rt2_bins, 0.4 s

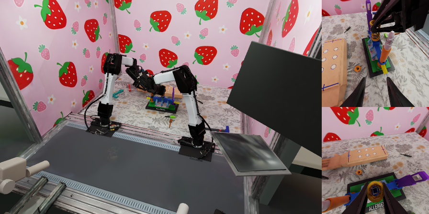R 308 9 152, 84 -19 -51, -22 -97 0, 30. L 345 149 125, -22 -79 -57, -97 26 1, 45. Camera -871 -350 872, 78 25 -58, 30 -95 0

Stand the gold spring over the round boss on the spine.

0 129 128 126 128 128 128 254 128 128 128 128 128 128 133
